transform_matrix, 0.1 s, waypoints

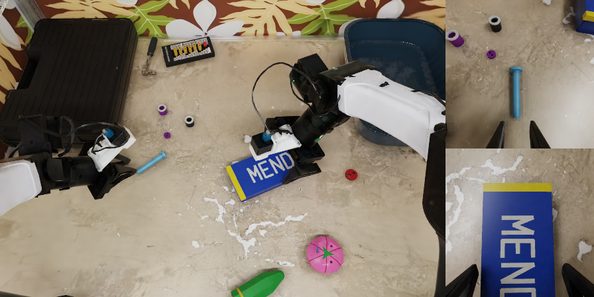R 341 -59 51, -19 45 -87, 91 42 2, 92. L 322 264 49, 42 -56 -71, -80 -61 0, 27. Camera 18 24 703, 47 5 -88, 3 -100 -4
right matrix: -0.375 0.906 -0.194 0.341 0.784 0.422 0.455 -0.059 0.494 0.019 -0.869 0.051; gripper: 0.092
left matrix: 0.435 -0.795 0.422 0.322 -0.567 -0.606 -0.558 0.264 0.700 0.004 -0.714 0.049; gripper: 0.027

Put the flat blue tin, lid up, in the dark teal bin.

right matrix: -0.366 0.906 -0.211 0.339 0.786 0.422 0.452 -0.060 0.499 0.000 -0.867 0.042
left matrix: 0.434 -0.796 0.422 0.321 -0.570 -0.606 -0.555 0.264 0.698 0.001 -0.716 0.050; gripper: 0.026
